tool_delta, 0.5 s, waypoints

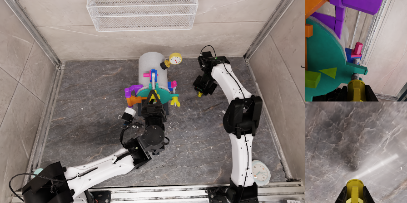R 255 797 456, -1 100 0, 83 1 -56, 21. L 6 546 302, -2 -2 100, -26 -97 -3, 21. Camera 838, 0 89 45, 100 0 0

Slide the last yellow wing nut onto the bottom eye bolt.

R499501486499499500489 L497498507500499500490
